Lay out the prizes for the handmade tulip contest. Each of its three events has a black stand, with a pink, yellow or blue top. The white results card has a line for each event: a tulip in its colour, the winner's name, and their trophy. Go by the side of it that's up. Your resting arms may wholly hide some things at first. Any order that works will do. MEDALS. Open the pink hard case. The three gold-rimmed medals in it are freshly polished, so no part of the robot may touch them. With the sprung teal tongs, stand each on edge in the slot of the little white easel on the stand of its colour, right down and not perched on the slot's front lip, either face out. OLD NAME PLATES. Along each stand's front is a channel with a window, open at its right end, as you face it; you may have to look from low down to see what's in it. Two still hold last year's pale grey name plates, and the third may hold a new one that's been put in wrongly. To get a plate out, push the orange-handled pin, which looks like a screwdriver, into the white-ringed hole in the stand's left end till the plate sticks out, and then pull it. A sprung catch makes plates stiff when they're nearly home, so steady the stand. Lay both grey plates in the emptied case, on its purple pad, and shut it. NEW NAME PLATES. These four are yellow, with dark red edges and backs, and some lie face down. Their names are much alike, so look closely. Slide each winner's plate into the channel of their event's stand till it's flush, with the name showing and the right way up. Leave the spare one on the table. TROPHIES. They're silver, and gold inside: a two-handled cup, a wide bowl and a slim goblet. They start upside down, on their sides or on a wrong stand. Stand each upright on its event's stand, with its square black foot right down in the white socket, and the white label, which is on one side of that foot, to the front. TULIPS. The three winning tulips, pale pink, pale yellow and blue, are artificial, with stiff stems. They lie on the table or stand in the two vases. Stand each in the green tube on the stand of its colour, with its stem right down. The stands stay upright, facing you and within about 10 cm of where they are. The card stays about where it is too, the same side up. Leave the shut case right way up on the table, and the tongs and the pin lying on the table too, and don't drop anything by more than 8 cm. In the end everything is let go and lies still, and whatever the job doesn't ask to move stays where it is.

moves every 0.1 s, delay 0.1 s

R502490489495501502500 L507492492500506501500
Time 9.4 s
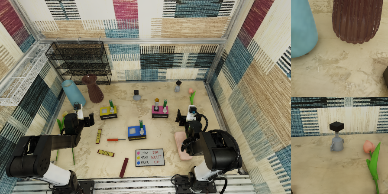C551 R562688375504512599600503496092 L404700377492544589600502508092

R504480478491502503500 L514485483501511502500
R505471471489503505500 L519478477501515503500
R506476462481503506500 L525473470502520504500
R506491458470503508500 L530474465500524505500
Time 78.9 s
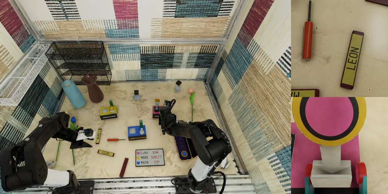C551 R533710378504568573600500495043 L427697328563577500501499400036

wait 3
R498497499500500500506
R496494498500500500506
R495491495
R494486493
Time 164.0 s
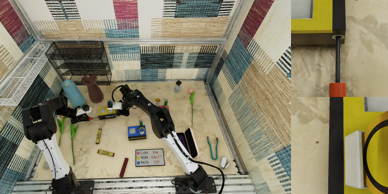C551 R451714383437577490483499599003 L406714375562577512518501402013

R504503499 L495504500
R504503499 L495503500
R504503499 L495504500
R504503499 L496503499
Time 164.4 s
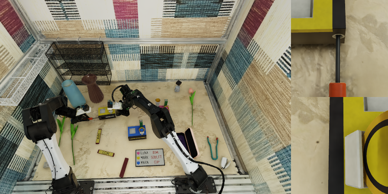C551 R451714383437577490483500599003 L405714375563577511517501401013

R504503499 L498503499
R502503500 L502505498
R502503500 L503505498
R501503500 L503504499
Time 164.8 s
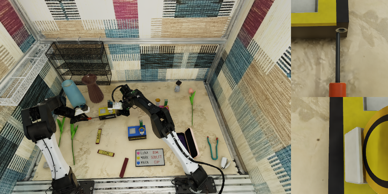C551 R451714383438578490483500599003 L404714375563577512517501401013

R501503500 L502502500
R501503500
R501503500
R501503500
R501503500
R501503500
R501503500
R501502500
L498489503500499502490
R500501500 L497477506499499503490
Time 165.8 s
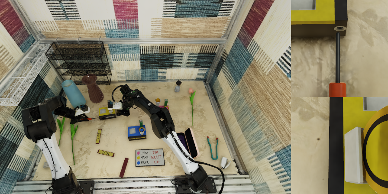C551 R452714383438578490483500599003 L404715375563577511517500401013

L496466508499499505490
L495461508498499506490
L510474503497499505490
L523485501497498504490
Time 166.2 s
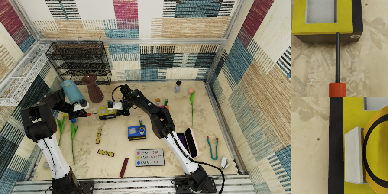C551 R452714383438578490483500599003 L403707380561578513517502401013

L535496500497499503490
L535498503499498503490
L522497506502497503490
R498501500 L515496507503496503490
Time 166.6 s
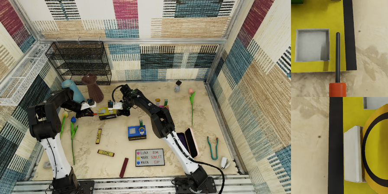C551 R452714383439579489484501599003 L415707380561579506514497401013

R498501500 L511494508504496503490
R498501500 L511493508504497503490
R498501500 L511494507505498503490
R498501500 L509495506505498503490
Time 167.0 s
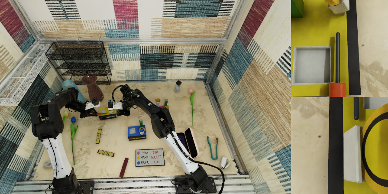C551 R452714383439579489484501599003 L420709381561579507516496401013

R498501500 L505496505504498503490
R498501500 L501499504504498503490
R498501500 L500502503504498503490
R498501500 L499504503504499503490
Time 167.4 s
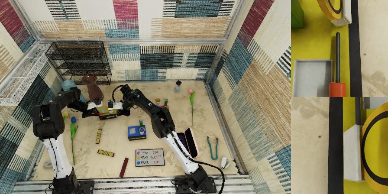C551 R452714383439578489484501599003 L422709382561579508517497402013

R498501500 L499506503503499503490
R498501500 L499506503503499503490
R498501500 L499505502502499503490
R498501500 L499505501502500503490
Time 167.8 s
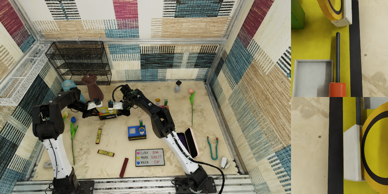C551 R452714383438578489483501599003 L422709382561579509518498402013

R498501500 L498505501502500504490
R498501500 L498505501502500504490
R498501500 L498505501502500503490
R498501500 L498505501501500503490
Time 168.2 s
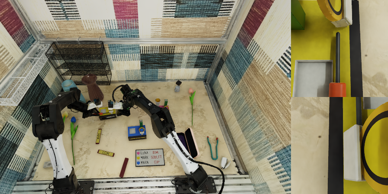C551 R452714383438578489483501599003 L422709382561578510518499402013

R498501500 L498505501501500503490
R498501500 L498505501500500503490
R498501500 L498505501
R498501500 L498505501
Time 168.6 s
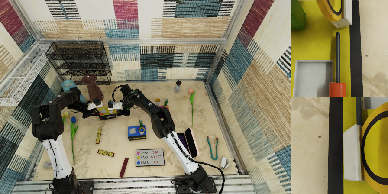C551 R452714383438578489483501599003 L423709382561578511518500402013

R498501500 L498505501
R498501500 L498505501
R507501503501500500509 L498505501
R516501505 L498505501
R524501507 L498505501
R531501508 L498504501
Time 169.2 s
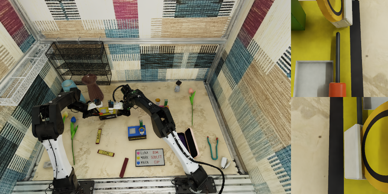C551 R453714383437577489483500599004 L423709382561578511518500402013

R536502508500501497500 L496504500
R539502509500501496500 L494504499
R533501508501502495500 L493504498498498502490
R534502509501502494500 L492504498498498502490
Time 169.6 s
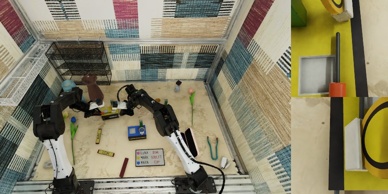C551 R458714383434574487481500598004 L425709383561578511516501401013

R535502509501503493500 L492504497498498502490
R537501510500503493500 L492504497498499502490
R535502509500504492500 L492504497498499502490
R533501509500504492500 L493504498
